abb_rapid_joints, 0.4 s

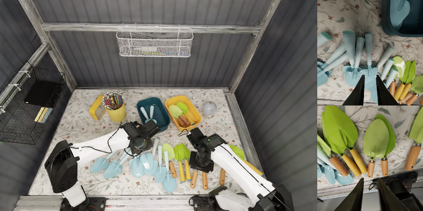R joints 26 66 49 -73 0 44, 143 -230 98, -2 1 -100, -29 -96 0, 33. L joints -52 100 78 -56 -10 -71, 247 34 101, 26 -5 -96, 32 -94 14, 27. Camera -106 -40 893, 62 -1 -79, -1 -100 0
T_ROB_R: MoveAbsJ [26.2,66.3,48.9,-73.2,-0.3,44.1], vmax, fine, tool0;
T_ROB_R: g_MoveTo 33.0;
T_ROB_L: MoveAbsJ [-51.9,100.3,77.8,-55.7,-10.3,-71.2], vmax, fine, tool0;
T_ROB_L: g_MoveTo 26.6;

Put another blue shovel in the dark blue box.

T_ROB_R: MoveAbsJ [26.1,65.0,47.9,-73.3,0.3,45.4], vmax, fine, tool0;
T_ROB_R: g_MoveTo 32.7;
T_ROB_L: MoveAbsJ [-51.8,100.9,77.8,-56.2,-12.0,-72.0], vmax, fine, tool0;
T_ROB_L: g_MoveTo 26.0;
